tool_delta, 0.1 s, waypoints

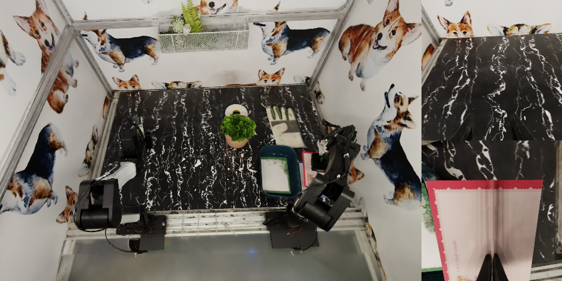R 421 872 386, 4 99 16, 99 -2 -15, 2. L -327 849 563, -6 43 90, 100 6 4, 40. Camera 983, -2 86 52, 100 3 0

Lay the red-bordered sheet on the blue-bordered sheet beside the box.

R517534525497510490498 L499500499500499500499
